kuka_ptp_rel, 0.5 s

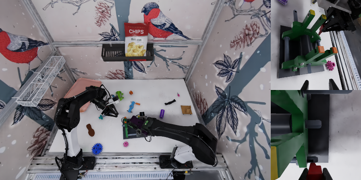R joints 58 80 49 -48 18 52, 176 -108 84, 34 1 -94, 9 -100 2, 17. L joints -16 116 86 -80 59 76, 271 78 145, -40 -77 -49, -85 11 52, 28. Camera -127 -58 881, 64 0 -77, -1 -100 -1

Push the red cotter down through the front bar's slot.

R: PTP_REL {A1 -0.09, A2 0.10, A3 0.07, A4 0.13, A5 -0.02, A6 -0.09}
R: GRIP(0.0)
L: GRIP(27.6)
